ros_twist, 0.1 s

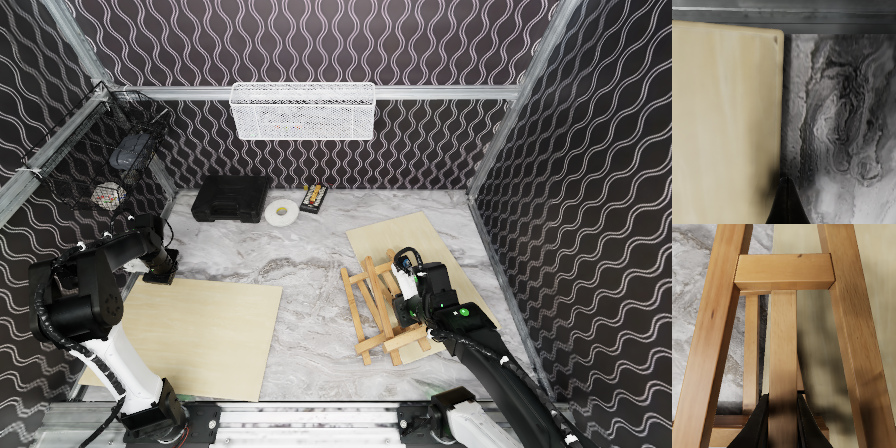R 249 -226 114, 53 21 -82, 35 -94 -1, 19. L 374 447 14, 16 21 -97, 99 -4 15, 0. Camera -56 -62 800, 63 0 -78, 0 -100 0

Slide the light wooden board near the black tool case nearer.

right_twist: {linear: {x: 0.000, y: 0.000, z: 0.000}, angular: {x: 0.00, y: 0.00, z: 0.00}}
right_gripper: {position: 0.004}
left_twist: {linear: {x: -0.011, y: 0.017, z: 0.001}, angular: {x: -0.01, y: -0.01, z: 0.04}}
left_gripper: {position: 0.000}
